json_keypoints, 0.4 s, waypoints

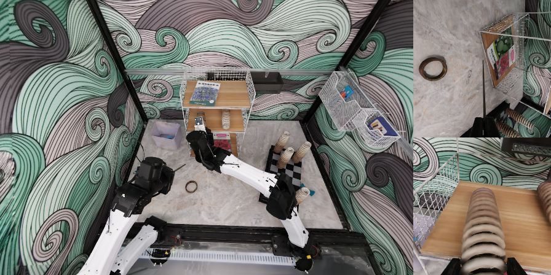R 417 140 286, 96 13 -26, 16 -98 9, 43. L 204 246 246, 68 -19 -71, 69 -19 70, 3. Camera -101 60 897, 61 7 -79, 8 -100 -2
{"right": {"points": [302.0, 124.6, 317.0, 412.1, 170.8, 283.5, 421.9, 109.2, 289.1]}, "left": {"points": [122.5, 268.7, 331.5, 211.5, 243.5, 254.2, 195.8, 247.7, 238.2]}}

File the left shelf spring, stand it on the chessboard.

{"right": {"points": [254.8, 87.4, 369.1, 360.9, 136.5, 335.3, 371.3, 96.2, 334.7]}, "left": {"points": [122.7, 268.7, 331.7, 210.5, 243.8, 253.1, 196.7, 247.5, 239.1]}}
